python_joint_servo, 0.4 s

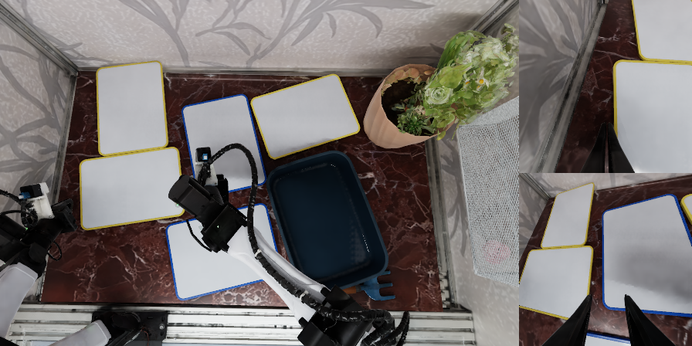R joints 52 124 99 -25 14 40, 384 114 104, 58 32 -75, 20 -95 -26, 44. L joints 42 92 39 2 23 22, 318 498 40, 69 8 -72, 18 -98 5, 0. Camera 252 -37 828, 20 0 -98, 2 -100 0
right.servo_j([0.907, 2.166, 1.728, -0.442, 0.250, 0.695])
right.gripper.move(0.044)
left.servo_j([0.730, 1.608, 0.675, 0.037, 0.405, 0.378])
left.gripper.move(0.000)

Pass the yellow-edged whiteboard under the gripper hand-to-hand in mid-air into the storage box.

right.servo_j([0.984, 2.554, 2.275, -0.738, 0.224, 0.815])
right.gripper.move(0.043)
left.servo_j([0.732, 1.612, 0.676, 0.029, 0.415, 0.383])
